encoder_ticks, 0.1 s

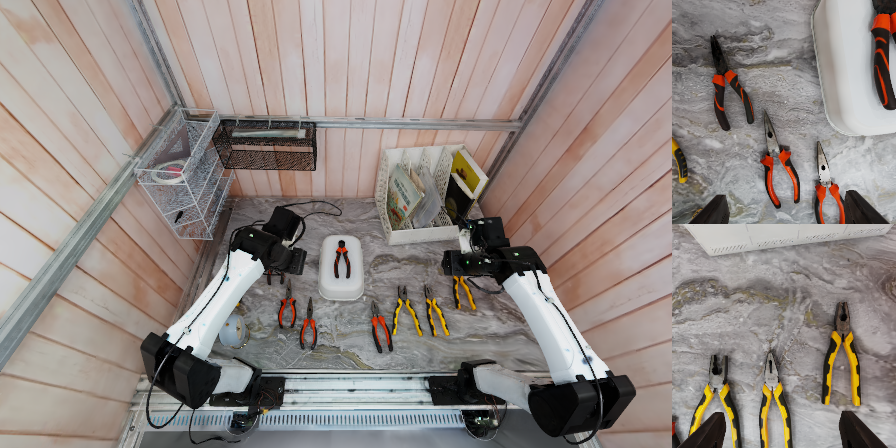R joints 7 68 70 -62 4 6, 284 -284 216, 49 0 -87, -1 -100 0, 65. L joints -24 78 81 -69 -6 -12, 285 197 218, 39 -6 -92, -18 -98 -1, 64. Camera -121 73 892, 63 -1 -78, -1 -100 1
2125,2821,2848,1342,2096,2114,65,1773,2939,2969,1258,1981,1912,64

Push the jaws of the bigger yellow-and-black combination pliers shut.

done
